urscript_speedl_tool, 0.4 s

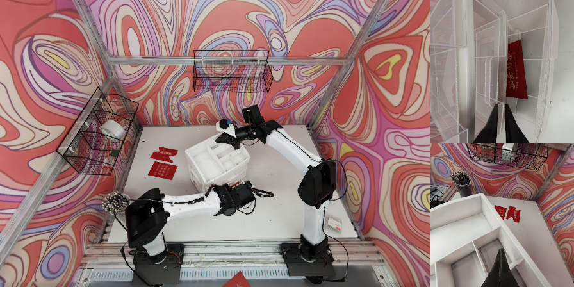R 12 610 515, -89 44 4, -2 -13 99, 0. L 42 772 351, -2 76 65, 50 57 -65, 9. Camera 879, 0 77 63, 100 0 0

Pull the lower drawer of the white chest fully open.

speedl(in_tool([0.000, 0.000, 0.000, 0.00, 0.00, 0.00]), a=5) # right
rq_move(255) # right
speedl(in_tool([-0.001, 0.054, 0.057, 0.01, -0.01, -0.06]), a=5) # left
rq_move(230) # left
